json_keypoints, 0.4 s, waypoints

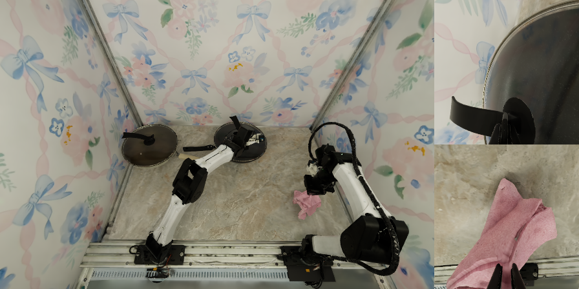R 216 -333 150, -1 0 -100, -12 -99 0, 9. L 541 -67 149, 83 -23 -51, -55 -19 -81, 6. Camera -118 78 882, 63 -1 -77, 1 -100 1
{"right": {"points": [217.5, -333.7, 270.3, 217.8, -319.1, 150.3, 214.3, -347.7, 150.3]}, "left": {"points": [441.8, -39.4, 210.1, 533.7, -69.6, 137.9, 548.4, -64.6, 159.3]}}

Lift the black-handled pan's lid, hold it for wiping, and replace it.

{"right": {"points": [216.6, -333.5, 281.4, 217.5, -323.5, 161.4, 215.1, -343.3, 161.4]}, "left": {"points": [433.1, -31.4, 248.5, 531.0, -63.7, 186.2, 541.0, -59.1, 202.9]}}
